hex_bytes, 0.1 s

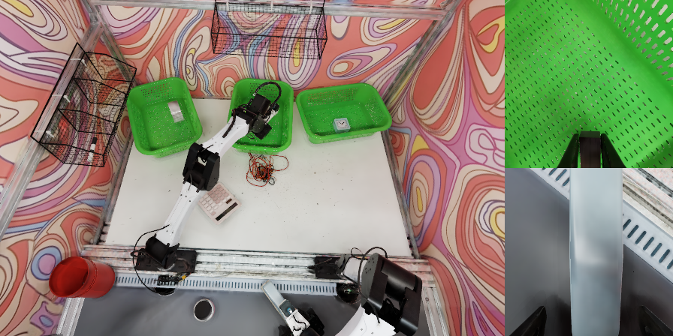R 130 932 -51, -32 85 41, 80 0 61, 80. L 50 919 668, 26 85 45, 71 14 -69, 18. Camera 963, 1 89 46, 100 -1 0

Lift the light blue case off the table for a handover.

7F97FF80F8008008001E97F780580E800800800FFF
